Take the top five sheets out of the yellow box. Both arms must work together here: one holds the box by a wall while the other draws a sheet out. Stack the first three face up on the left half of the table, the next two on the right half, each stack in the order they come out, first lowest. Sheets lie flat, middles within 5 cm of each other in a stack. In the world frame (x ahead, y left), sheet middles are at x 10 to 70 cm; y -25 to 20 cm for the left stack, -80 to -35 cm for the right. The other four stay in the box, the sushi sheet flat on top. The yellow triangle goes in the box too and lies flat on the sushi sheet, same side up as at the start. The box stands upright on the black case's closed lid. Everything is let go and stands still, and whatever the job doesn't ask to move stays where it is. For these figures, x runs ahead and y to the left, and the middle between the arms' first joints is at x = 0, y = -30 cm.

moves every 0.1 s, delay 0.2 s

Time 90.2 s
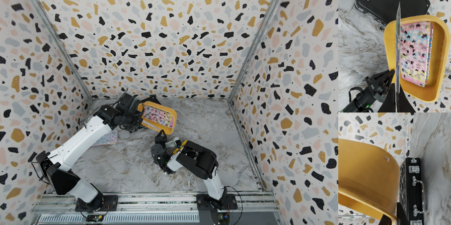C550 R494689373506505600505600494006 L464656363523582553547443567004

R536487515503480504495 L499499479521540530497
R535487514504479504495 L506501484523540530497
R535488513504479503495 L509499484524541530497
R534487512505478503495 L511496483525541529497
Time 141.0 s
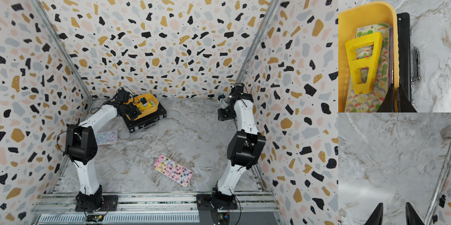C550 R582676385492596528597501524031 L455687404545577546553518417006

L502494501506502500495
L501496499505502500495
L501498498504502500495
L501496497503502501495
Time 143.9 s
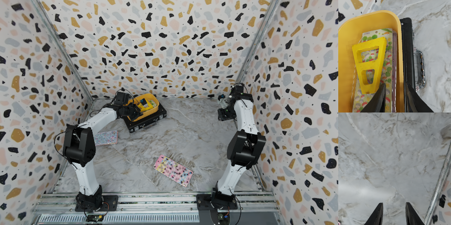C550 R582676385492596528597501524031 L456686405547572552551526418031

L499503495496500500500
L498496494497500501500
L496489493497500501500
L496481493
L493469492
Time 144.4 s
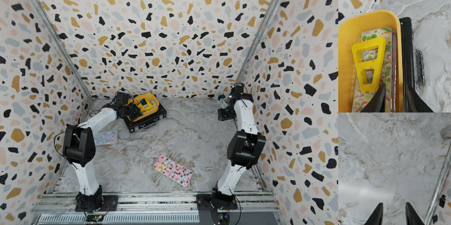C550 R582676385492596528597501524031 L456687404546573551551525418031

L491460490
L486458482
L482461475
L478467467
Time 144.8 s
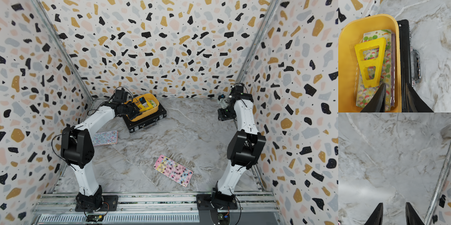C550 R582676385492596528597501524031 L455680402546573550551524418031

L477473462
L478480457496501500500
L478483456495502500500
L486492469495502500500
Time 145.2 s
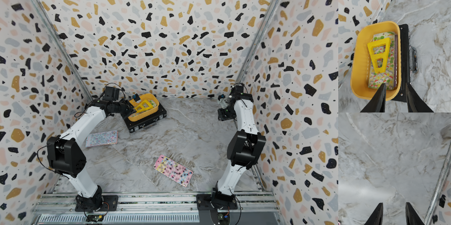C550 R582676385492596528597501524031 L449667394545571554552527419031

L492499481495502499500
L498507490495502499500
L499511494495501500500
L499510495496501500500
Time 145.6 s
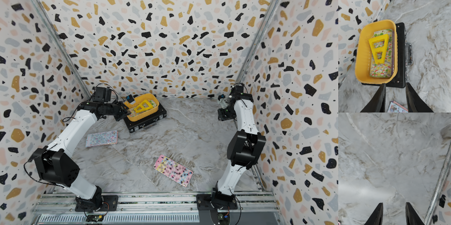C550 R582676385492596528597501524031 L444661386546571554552527419031

L499508496496501500500
L499506497497501499500
L499504498
L500503500
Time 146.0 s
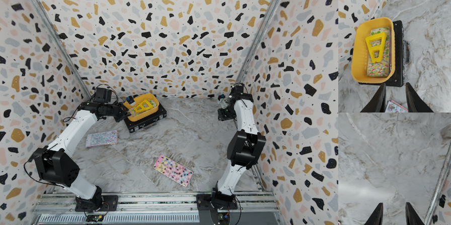C550 R582676385492596528597501524031 L444662385546572551551525418031

L500503500
L501502501
L500502501
L500502501
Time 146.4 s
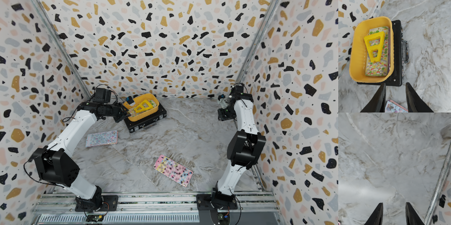C550 R582676385492596528597501524031 L444663384547572551551524418031

L500502501
L500502501
L500502501
hold
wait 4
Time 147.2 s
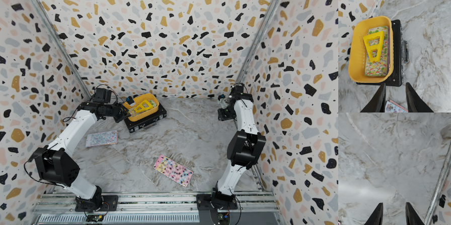C550 R582676385492596528597501524031 L444663384547573550551524417031

hold
hold
hold
hold
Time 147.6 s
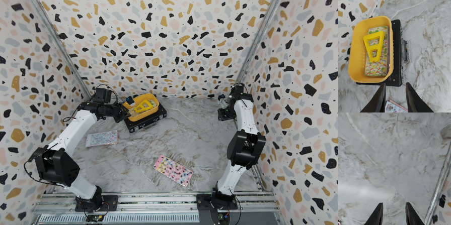C550 R582676385492596528597501524031 L444663384547573550551524417031

hold
hold
hold
hold
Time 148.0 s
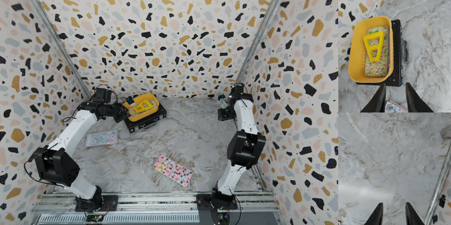C550 R582676385492596528597501524031 L444663384547573550551524417031

hold
hold
hold
hold
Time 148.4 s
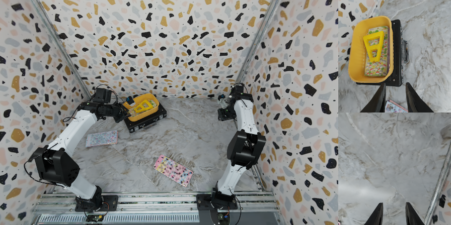C550 R582676385492596528597501524031 L444663384547573550551524417031

done
